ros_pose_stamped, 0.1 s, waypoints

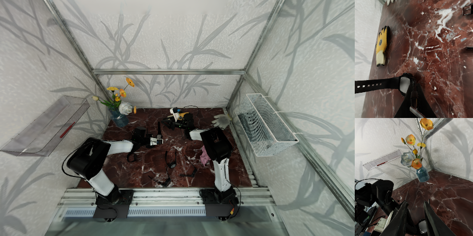R 429 36 193, 25 97 1, 88 -22 -41, 31. L 359 94 42, 45 -62 -64, -82 0 -57, 4. Camera -53 -58 800, 64 0 -77, 0 -100 0
right_pose: {position: {x: 0.4285, y: 0.0359, z: 0.1935}, orientation: {x: -0.633, y: -0.304, z: -0.458, w: 0.545}}
right_gripper: {position: 0.0312}
left_pose: {position: {x: 0.3591, y: 0.0937, z: 0.0423}, orientation: {x: 0.569, y: -0.706, z: 0.421, w: 0.023}}
left_gripper: {position: 0.0041}

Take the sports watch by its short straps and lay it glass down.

right_gripper: {position: 0.0316}
left_pose: {position: {x: 0.3599, y: 0.0925, z: 0.0394}, orientation: {x: 0.571, y: -0.706, z: 0.419, w: 0.027}}
left_gripper: {position: 0.0000}
